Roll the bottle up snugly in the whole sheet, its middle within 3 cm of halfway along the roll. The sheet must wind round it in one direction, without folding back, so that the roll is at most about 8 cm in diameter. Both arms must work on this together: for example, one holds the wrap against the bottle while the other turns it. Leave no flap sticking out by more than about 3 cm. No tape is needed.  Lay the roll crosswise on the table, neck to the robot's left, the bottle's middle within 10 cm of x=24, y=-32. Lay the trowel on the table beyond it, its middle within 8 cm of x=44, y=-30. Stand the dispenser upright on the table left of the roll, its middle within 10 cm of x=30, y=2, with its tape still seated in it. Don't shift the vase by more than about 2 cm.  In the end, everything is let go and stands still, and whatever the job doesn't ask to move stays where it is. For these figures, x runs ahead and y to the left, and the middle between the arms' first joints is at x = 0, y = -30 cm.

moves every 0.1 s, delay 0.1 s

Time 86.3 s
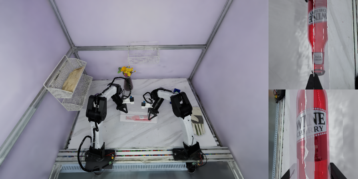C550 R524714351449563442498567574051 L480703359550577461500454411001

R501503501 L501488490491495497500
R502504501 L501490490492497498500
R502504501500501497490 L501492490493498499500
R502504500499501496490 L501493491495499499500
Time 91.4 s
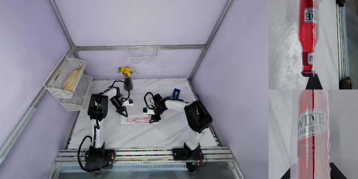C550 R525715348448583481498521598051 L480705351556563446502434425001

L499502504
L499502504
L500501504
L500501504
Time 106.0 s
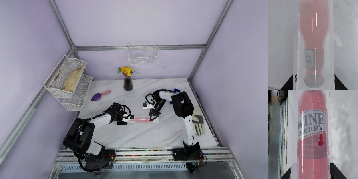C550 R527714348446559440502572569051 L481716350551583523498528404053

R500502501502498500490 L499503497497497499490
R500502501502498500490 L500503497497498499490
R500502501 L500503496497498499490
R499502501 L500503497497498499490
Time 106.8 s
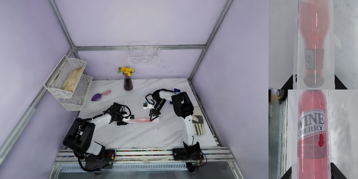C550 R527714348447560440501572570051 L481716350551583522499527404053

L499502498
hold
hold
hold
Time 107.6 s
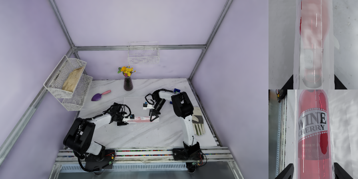C550 R527713348448560439499571570076 L481717349551583521504522402052

R501489506505502499505 L498503490494506502490
R501484512509503500500 L499501490490507501490
R501478518514503500500 L499500488488509501490
R502472519519505501500 L500499487486510501490
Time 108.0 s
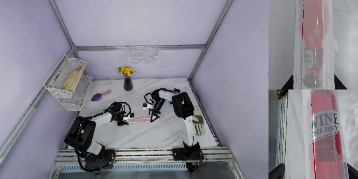C550 R527712348451564441497567575092 L482717348552584515510511401052

R503465519522507502500 L502498485485512501490
R505460513523508503500 L503496486486514501490
R507461505521508503500 L503495489488515501490
R508469497519508503500 L503494491490515501490
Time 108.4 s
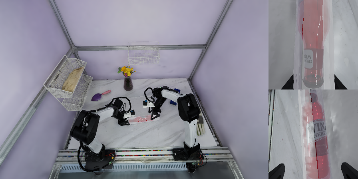C550 R528707354452578460495543590092 L484717346554584496514486402052

R508474493518508503500 L503492495492515501490
R509478491518508504500 L503492496492515500490
R509479491519508505500 L503492496492515500490
R509481491519507505500 L502492496492515499490
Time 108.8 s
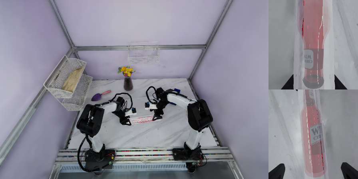C550 R530704352452585481495519598092 L487717344555581478513466407052

R508482490520507505500 L502492495492515499490
R508484491520507505500 L501492495492515498490
R508485490520507506500 L501493495492515498490
R508486490520507506500 L500493494492515498490
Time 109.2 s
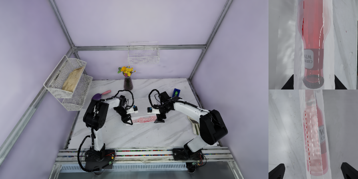C550 R534702348452588502494495600092 L490716344556574463513448415052

R507487490520507506500 L499492494492515497490
R506488490521507507500 L497493494493514497490
R505488491521507507500 L496493494493514497490
R503492493520506508500 L495495495494514497490
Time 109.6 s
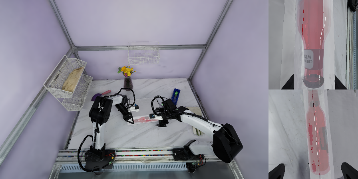C550 R536702344451584524494470595092 L493715344557566451511434425052

R501495496520505508500 L493496496496514497490
R500500499515505508500 L491497496499514498490
R499501501511505508500 L489498496502513498490
R498498504508504508500 L489498497504513499490
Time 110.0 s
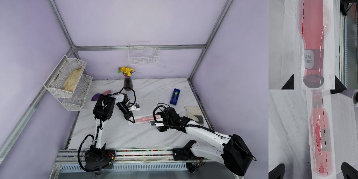C550 R537704341451577540493451587092 L494715345558558443509426434052

R498497502504504508500 L489499497506513499490
R499496501501503508500 L488500498507513499490
R499498498499503508500 L488501498508513499490
R500500496498502507500 L488501498508513499490
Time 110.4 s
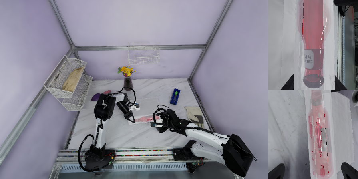C550 R537706342451574546495445583092 L494715345558556442509424436052

R501501495497502506500 L488501499509513499490
R500499496497502506500 L488501498509513499490
R499497496497502506500 L488501499509513499490
R499497496496502506500 L488501499509513499490
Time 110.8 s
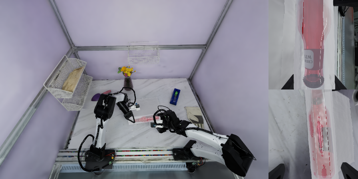C550 R537707342451573547495443582092 L494715345558556441509424436052

R500497495496502506500 L488501498509513499490
R500498495495502506500 L489501498509512499490
R500498495495502506500 L490501496507511498490
R499497495496501506500 L491501496507510498490
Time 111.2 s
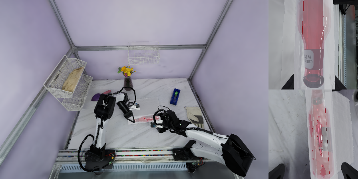C550 R537707342451573547496443582092 L494715346557558441508425434052

R499497495496501505500 L493501496506509498490
R500498497497501503500 L496500497505507498490
R501501498 L498500499505506497490
R501502499 L500500501504504497490
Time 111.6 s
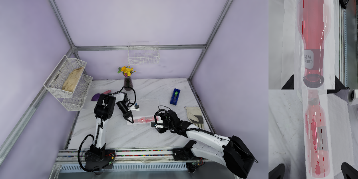C550 R536706341447571546499445584092 L492715345553559439504426432052

R501501499 L501500502504502497490
L503500503503501497490
L504500503503500497490
L504500503503500497490
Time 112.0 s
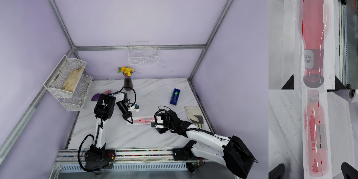C550 R537707340447572545499447585092 L491716344551560438502427432052

L504500504502500497490
L503500504502500498490
L503500504503500498490
L503500504502500498490
R496501509503499501495 L503500504502499498490
R492503516505498502495 L502500504502499498490
R491504519506498503494 L503500504502499498490
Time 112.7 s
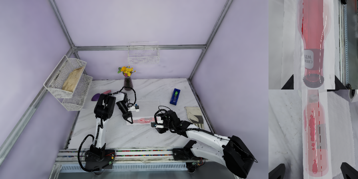C550 R537707341448572545499447585090 L491716344551560438502427431052

R493506516505498502494 L503500503
R495505511504498502494 L503500503
R497507508503498501494 L503500503
R498508505502498501494 L503500503
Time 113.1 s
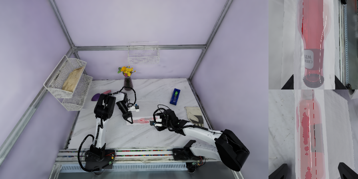C550 R536710345447571547500445583082 L491716344551560438502427431052

R498507504501498501494 L503500503
R499507503500498500494 L502500503
R500507502500498500494 L502500503
R500507501500498499494 L502500502
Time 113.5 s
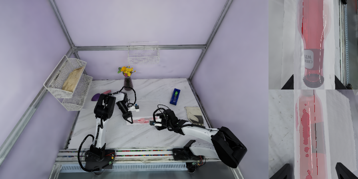C550 R536712346447571547500445584074 L491716344551560439502428431052

R500505500500498500494 L503500501
R500505500500498500494 L502500501
R500504500500499500494 L502500501
R500505500500499500494
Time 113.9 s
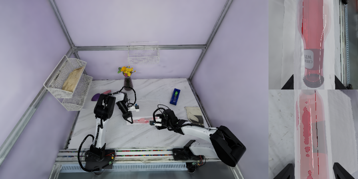C550 R536713347448571546500445584066 L491716344551560439502428430052

R500504499500499500494
R500504499500498500494
R500504499500498500494
R500505498500499500495
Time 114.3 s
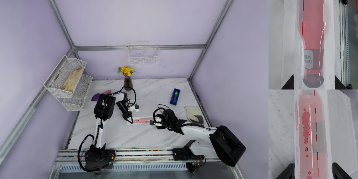C550 R536713347448571547500445583061 L491716345552560439502428430052

R499505498499499500507
R499504497
R499504497
R500504497
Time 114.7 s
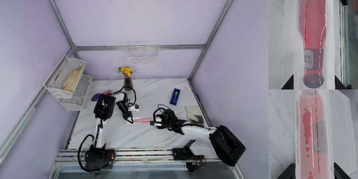C550 R536713347447570547499444583059 L491716345552560440503428430052

R500504497
R500504497
R500504497
R500504497
R500504496
R500504496
R501506493496499499490 L498498499500501499540
R502508490494499499490 L496497498500501500540
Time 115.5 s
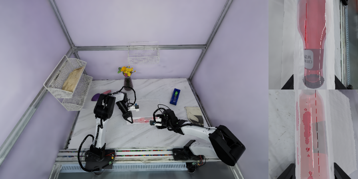C550 R536713348447570547499444583057 L491715345553559439502428431059

R502509486489498498486 L495495501503501502528
R503511480483498498487 L494499507509502504500
R503510477476497498488 L494494514515502505500
R502510473471496498488 L495489520520502505500
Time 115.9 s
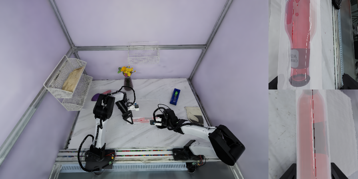C550 R536713348448572546500446584054 L491712343555556438500426433092

R502510471466496498490 L495484521524501506500
R501506471466496499490 L493478515524500508500
R502502475466497499490 L490480507522498511500
R503501476466497499490 L488486499520497513500
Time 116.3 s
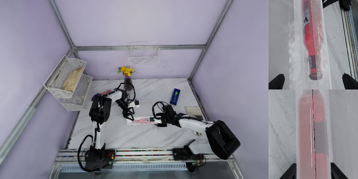C550 R536714346448581527499468595054 L494706352560568457494450414093

R503500476466497500490 L488492496519495514500
R503499475466497500490 L488496496519494514500
R504498474466497500490 L488499496520493513500
R504497474465497499490 L488502497521492513500
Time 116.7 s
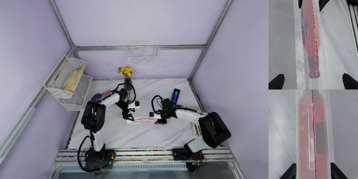C550 R536714347448585506500492600054 L494701351559576474493473404093

R504495473464497499490 L488504497521491512500
R505494473464498499490 L488504499522490512500
R505493473465497499490 L488504501523489511500
R506492473465497499490 L488503503523488510500
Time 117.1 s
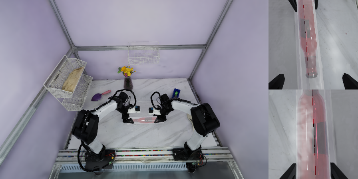C550 R536714348447583484500519598054 L494700347558581492492496400093

R506490475465497499490 L488503503524487509500
R506490475465498499490 L488503504524486508500
R505490476466498499490 L488503504524485507500
R505490476467498499490 L488502506525485506500
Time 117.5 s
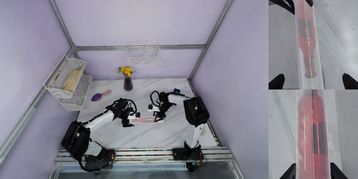C550 R536714349447577464500542591054 L494701342558581512491521403093

R505492477469498498490 L489503507524485505500
R505494478471498498490 L489503508524485503500
R506497480475498497490 L489506512520485502500
R505498480479498497490 L489508515516485502500
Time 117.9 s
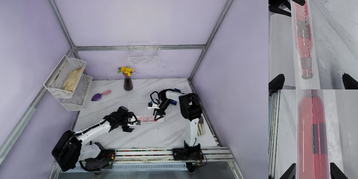C550 R536713350445568451500559581054 L494703338558576530490543410093

R505499480482498497490 L489506518512485502500
R505501481485497496490 L489505516508486502500
R506502482487497496490 L488505514505486502500
R506503483489497496490 L487507511503487503500
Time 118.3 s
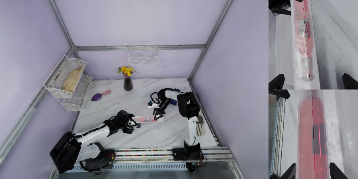C550 R535712350444563446499565576054 L494705339558572539492552415093

R506504484490497495490 L487510509501488504500
R507504485490497495490 L486511508500488504500
R507504485490497495490 L487510508500488504500
R507504485491497495490 L487508508500488504500
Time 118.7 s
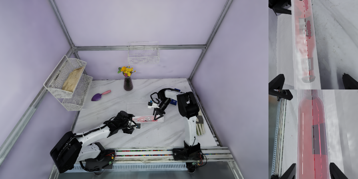C550 R535712350443562446499566575054 L494706340558571540493553416093

R507504485491497495490 L487506509500488504500
R507504485491497495490 L487506508500488504500
R507504485491497495490 L487507508499488504500
R507504485492497495490 L487507508499488504500
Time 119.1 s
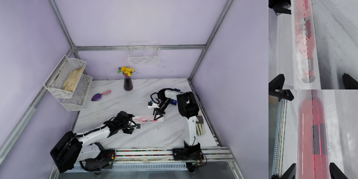C550 R535712350443561445499566575054 L494707340558571541493554416093

R507504486492497494490 L487506507499489504500
R507504486493497494490 L489505506499490503500
R507504486493497494490 L491504504499493502500
R507504486493497494490 L494503502500495502500
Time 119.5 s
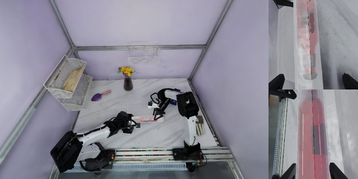C550 R535712350443560445499567574054 L492708341553572544498554416093

R507504486493497494490 L496502501
R507503487493497495490
R507503487493497495490
R506503488494497495490
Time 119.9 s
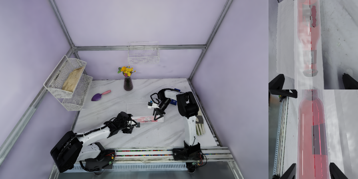C550 R535712349443560444498568574054 L491709342550573546500554416093

R506503489495497494490
R506504490495497494490
R506504491495497494490
R506504491496497494490
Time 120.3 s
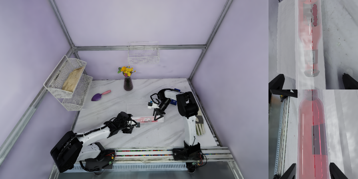C550 R535712349443559443498569573054 L491709342550573546500554416093

R506504491496497494490
R507504491496497494490
R506504491496497494490
R506504492497497494490
R506504492497497494490
R506504492497497495490
R506504492497497495490
R506504493497497495490
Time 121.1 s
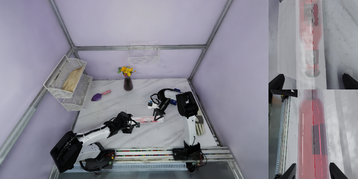C550 R535712348443558442498570572054 L491708342550573546500554416093

R506504493497497495490
R506504493497498495490
R506504493497498495490
R506504493498498495490
R506504493498498495490
R506504494498498495490
R506504494498498495490
R506504494498498495490
R506504494498498495490
R506504494498498495490
R506504494498498495490
R506504494498498495490
R506504494498498495490
R506504495498498495490
R506504495498498495490 L501502507501501498495
R506504495498498495490 L502503513502502497495
R506504495498498495490 L502504513502503497494
R506504495498498495490 L501507512501502498494
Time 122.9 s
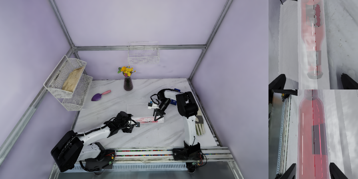C550 R535712348443558441498570571054 L491709343552572546499554416088

R506504495498498495490 L501508508500501499494
R506504495498498495490 L500509507500500499494
R506504495498498495490 L499510507500499500494
R505504495499498495490 L498508506500499500494
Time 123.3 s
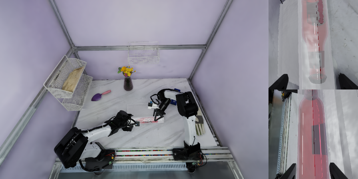C550 R535712348443558441498570571054 L491711345554571545499554416079

R505504495499498495490 L498507505499499501494
R505504496499498495490 L497507504499499501494
R505504496499498495490 L497507503498499501494
R505504496499498495490 L498506503498499501494
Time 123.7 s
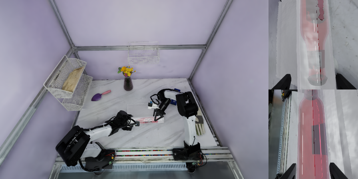C550 R535712348443558441498571571054 L491713346553572545499554416071

R505504496499498495490 L498505503499499501494
R505504496499498495490 L498505503499499500494
R505504496499498495490 L498504503499499500494
R505504496499498495490 L498504503499499500494
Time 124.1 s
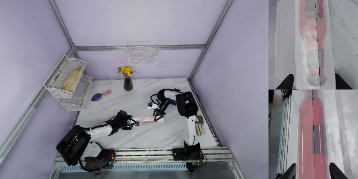C550 R535712348444558441498571571054 L491713346553572545499553415062

R505504496499498496490 L498503504500498501494
R505503496499498496490 L498503504500498501494
R505503496499498496490 L498503504500498501494
R505503496499498496490 L498502504500498501494
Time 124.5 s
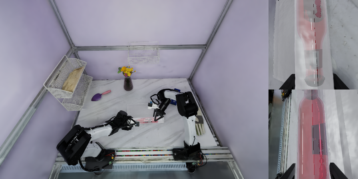C550 R535712348444558441498571571054 L491714345553572544498553415057

R505503496499498496490 L498502504500498501495
R505503496499498496490 L498502504500498501495
R505503496499498496490 L498502504500498501507
R505503496499498496490 L498502504
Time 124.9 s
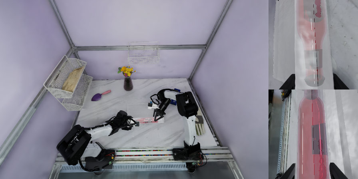C550 R535712348444558441498571571054 L491714345553572544498553415056

R505503496499498496490 L498502504
R505503496499498496490 L498502504
R505503496499498496490 L498502504
R505503496499498496490 L498502504
R505503496499498496490 L498502504
R502501495499498496540 L498504501499498501490
R500499494498498496540 L497505498498499502490
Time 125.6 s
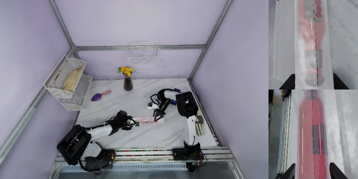C550 R535712347444558441499571570059 L491714345553573543498552415056

R500493497501498496527 L497506493492499502490
R501495503507497496500 L496507489487500502490
R501489510513498497500 L496507486480501502491
R502483517519498497500 L496507483475501502490
